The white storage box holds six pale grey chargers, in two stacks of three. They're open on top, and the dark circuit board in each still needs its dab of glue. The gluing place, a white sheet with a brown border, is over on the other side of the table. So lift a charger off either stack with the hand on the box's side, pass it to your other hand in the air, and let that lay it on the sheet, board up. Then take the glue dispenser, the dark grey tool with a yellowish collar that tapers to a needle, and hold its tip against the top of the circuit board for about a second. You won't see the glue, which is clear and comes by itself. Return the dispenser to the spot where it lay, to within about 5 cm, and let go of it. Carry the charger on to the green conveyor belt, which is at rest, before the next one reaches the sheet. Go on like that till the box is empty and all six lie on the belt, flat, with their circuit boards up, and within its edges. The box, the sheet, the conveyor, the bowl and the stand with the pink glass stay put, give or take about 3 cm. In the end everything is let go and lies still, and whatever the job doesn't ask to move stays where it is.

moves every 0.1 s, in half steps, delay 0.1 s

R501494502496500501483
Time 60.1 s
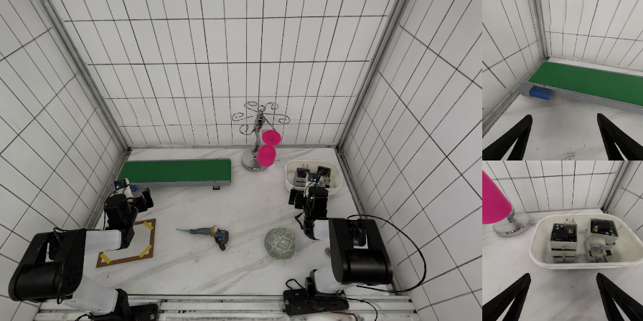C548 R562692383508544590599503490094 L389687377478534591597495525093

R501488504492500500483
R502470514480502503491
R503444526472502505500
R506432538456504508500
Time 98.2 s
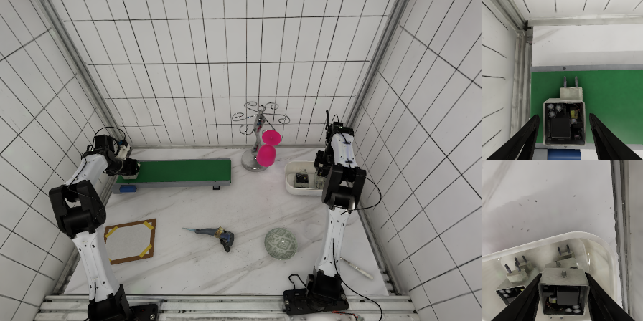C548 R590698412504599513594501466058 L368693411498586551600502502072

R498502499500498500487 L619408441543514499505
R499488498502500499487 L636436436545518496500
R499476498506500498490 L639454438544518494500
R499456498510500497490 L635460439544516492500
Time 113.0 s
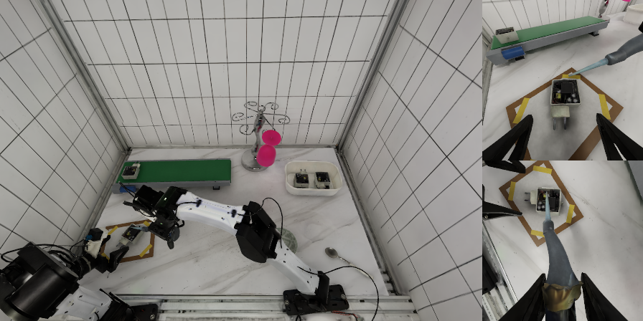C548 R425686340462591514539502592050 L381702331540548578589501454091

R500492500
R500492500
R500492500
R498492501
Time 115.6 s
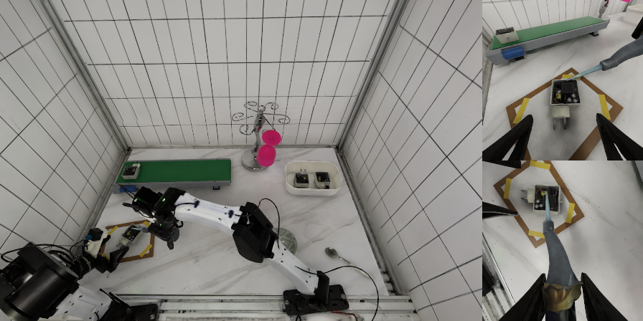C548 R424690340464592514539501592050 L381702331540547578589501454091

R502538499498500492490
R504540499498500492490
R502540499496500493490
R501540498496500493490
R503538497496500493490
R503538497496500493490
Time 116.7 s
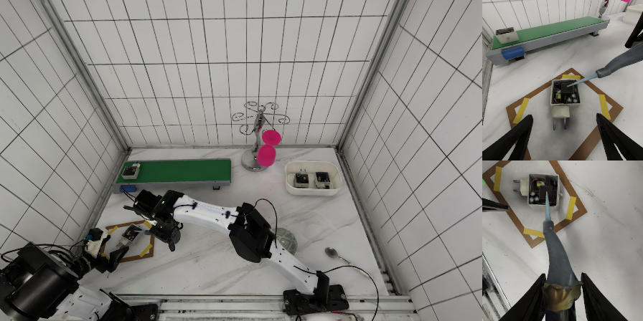C548 R424694340467593513539501592050 L381702331540547578589501454091

hold
hold
R504498499
R504498499
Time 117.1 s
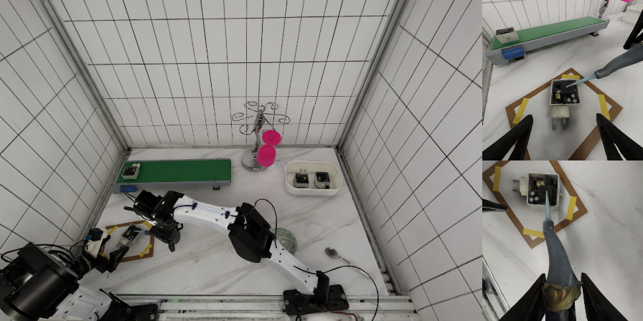C548 R424695340466593513539501592050 L381702331540547578589501454091

R504498499
R504498499
R504498499
R504498499
R504498499
R504498499
R504498499
R504498499
R504498499
R504498499
R504498499
R504498499
R504490499501500502490
R504480499503500505490
R504452501508500514490
R505424503511498524490
R537432515512496530490
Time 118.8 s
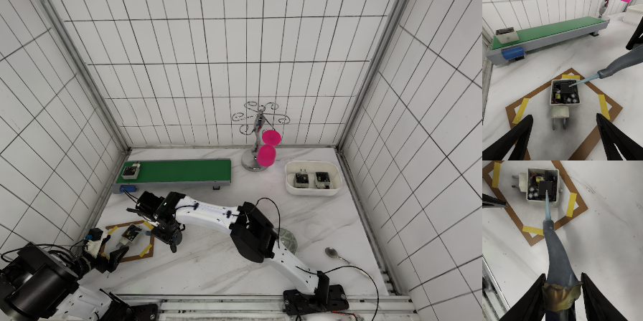C548 R427695339467593513540501592050 L381702331540547578589501454091

R562442531516494537490
R587464545517492539490 L503498505493500504486
R592476564517490541490 L507498511488500507486
R576490567520488542490 L512496522473500516492
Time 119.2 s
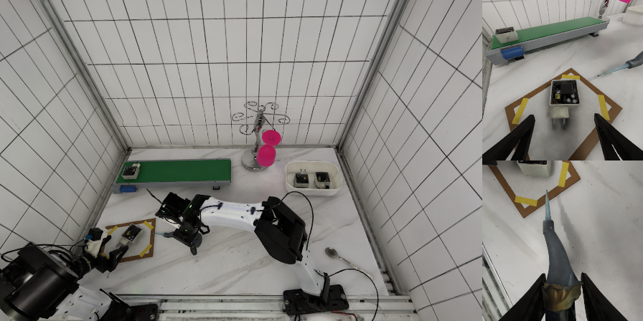C548 R447695338464592513540502592050 L382701332541548578589500453082

R561500558520484542490 L510498530463496522500
R518510543519482538490 L507500533453492527500
R484516533518482535490 L497500534450488530500
R453508527517482533490 L492504531448484531500
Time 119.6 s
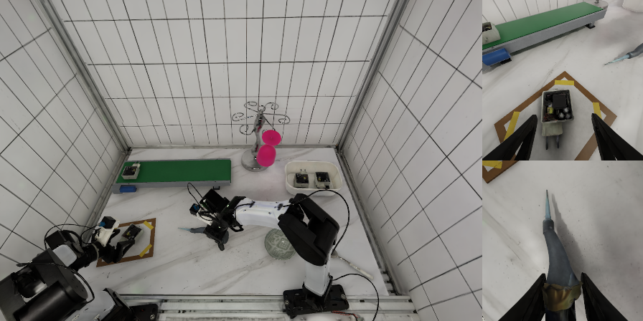C548 R466704344458590515540503592050 L388699337541561568585501448078

R447506525516486529490 L491506527446482531500
R450506524513490524490 L488512518451480528500
R456512522512492520490 L485518512457480526500
R463510518509492516490 L480530501466482520500
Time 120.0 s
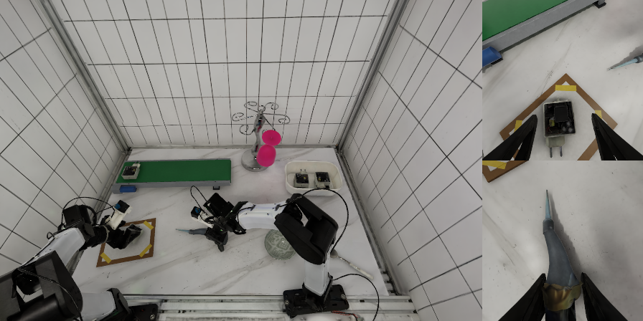C548 R464707345452586516536503593050 L391697343534577555585500447078

R465506518508492514490 L478534496476486517500
R465498518508494514523 L478524496485488514500
R469496515507494512523 L479512499491492513500
R471494514506494513518 L482504501495494512500
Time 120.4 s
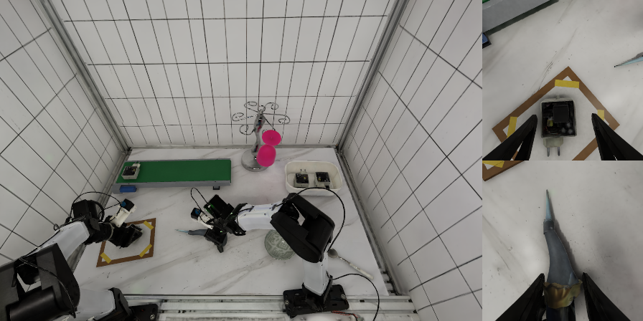C548 R463709346450585517535502594062 L390701343527585545588497452078

R478498510505494509500 L482504501497496511500
R482502509502494508500 L484502502499496511500
R483502507502494506500 L484500502498496509500
R485504506501496504500 L486500504500498508500
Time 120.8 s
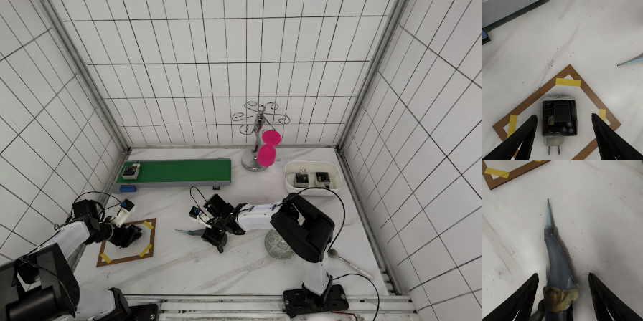C548 R461708346447583518534502594071 L389702343525586544588498453078

R491504505 L491498505500498506500
R491498506 L493498504
R493494506 L497496503
R494494508
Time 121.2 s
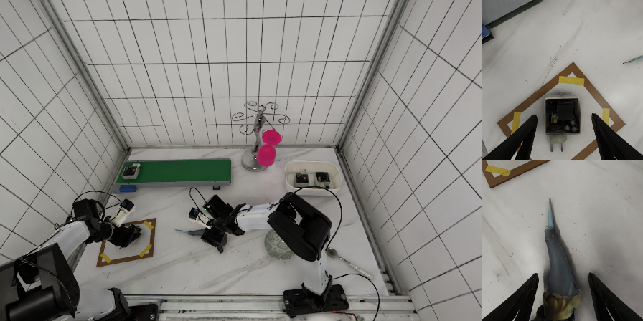C548 R460709346446582517532502595071 L388702343522587543589500454078

R497496505
R499498504
hold
hold
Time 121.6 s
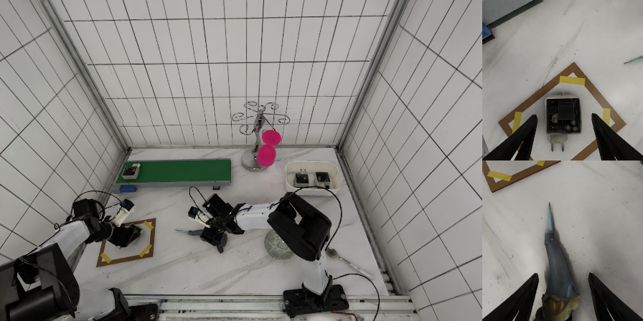C548 R459708347445582517532502595071 L388702343522587543589501454078

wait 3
R502488499 L501510502
R501472498 L499522502
R504430499 L499534502
R508390498 L501550498
R547372506498514499500 L504552493
R589372513495526497500 L504544493499500498500
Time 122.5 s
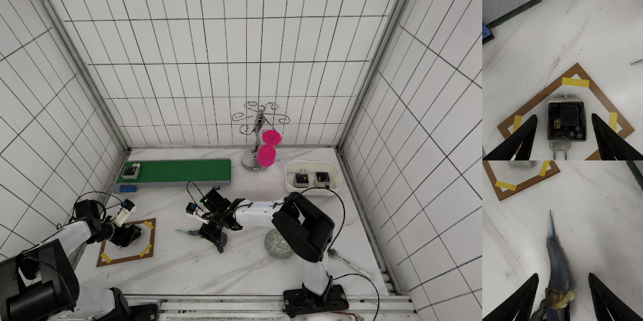C548 R459700348445582517533502594071 L388705345521587544589501454078

R641424518487540489507 L503528497
R669470521481550482507 L503520497
R681502518478556479500 L505518495499500498494
R686516512475558478500 L506518490497500497494
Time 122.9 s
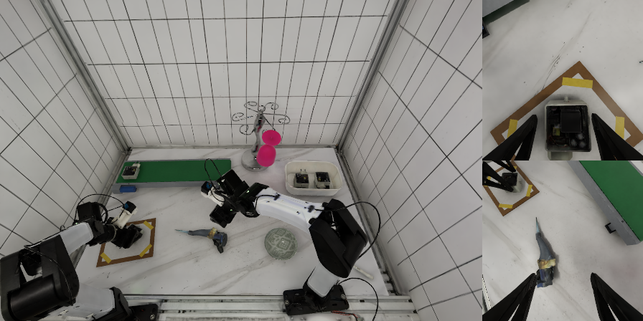C548 R476684355449582526550504586077 L387707345521586546589503454077

R684512513476558480500 L507520488495500495492
R680506514478558481500 L507520486495500495495
R679504512479558483500 L507518488495500497474
R676508507479558483500 L504510493498500499476
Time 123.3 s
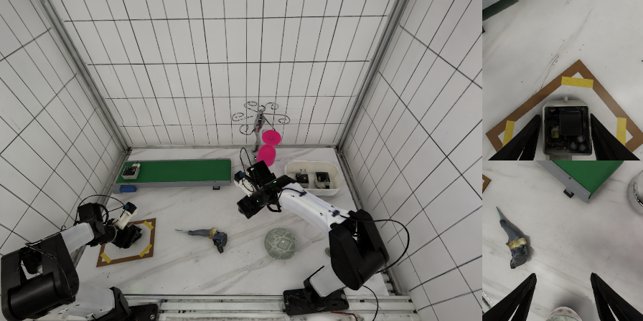C548 R504684362464588532575507566077 L388709344521587545589502454063

R674508507477556483500 L502502499499500498486
R670506508477556483500 L502502499499500498486
R660498525479554483500 L502488499499500498486
R651496544479552485500 L502474499
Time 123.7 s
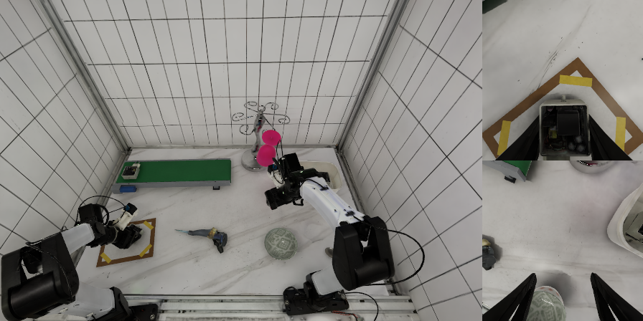C548 R532684368479592532592507538077 L388710344522587544589501454059

R633502570478548487500 L502432506
R621506581476548488500 L501392512
R597506600478542489500 L498364554506492500490
R577506610479540491500 L500360585506486500490
